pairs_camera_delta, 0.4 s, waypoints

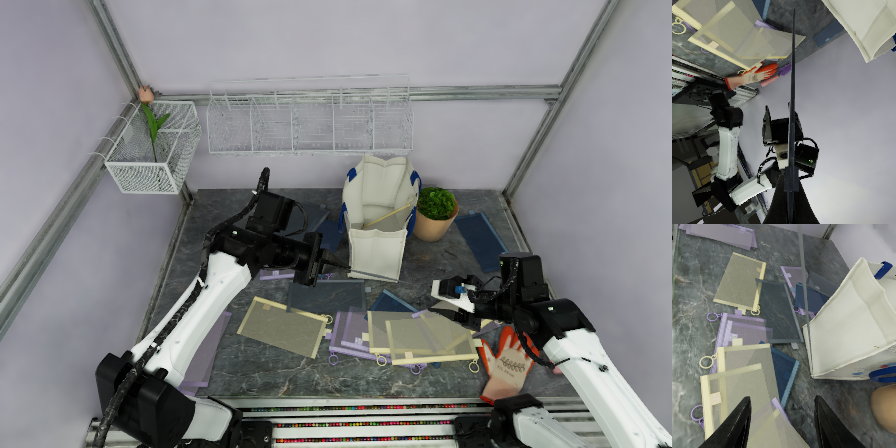R 217 164 742, -74 6 67, 24 -91 34, 48. L 16 89 691, 87 28 40, 22 -96 19, 3. Camera 900, 0 -63 -78

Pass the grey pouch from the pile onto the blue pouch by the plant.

R: position x=-7 y=-13 z=-15 rotation rx=+5.7 ry=-3.1 rz=-0.3 grip=+1 | L: position x=-5 y=+3 z=-22 rotation rx=-3.9 ry=+2.6 rz=-1.1 grip=-3
